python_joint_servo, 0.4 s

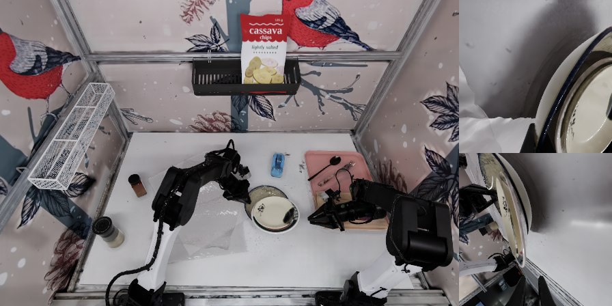R joints -14 97 52 -59 -53 1, 246 -226 86, 4 82 -57, -36 -52 -77, 15. L joints -28 135 100 -49 40 -11, 354 -10 23, -23 -60 -76, -24 -73 64, 6. Camera -120 63 887, 64 0 -77, -1 -100 0
right.servo_j([-0.237, 1.696, 0.899, -1.038, -0.930, 0.013])
right.gripper.move(0.015)
left.servo_j([-0.496, 2.348, 1.738, -0.858, 0.699, -0.191])
left.gripper.move(0.006)

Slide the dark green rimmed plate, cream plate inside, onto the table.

right.servo_j([-0.202, 1.710, 0.872, -0.928, -0.923, 0.084])
left.gripper.move(0.000)
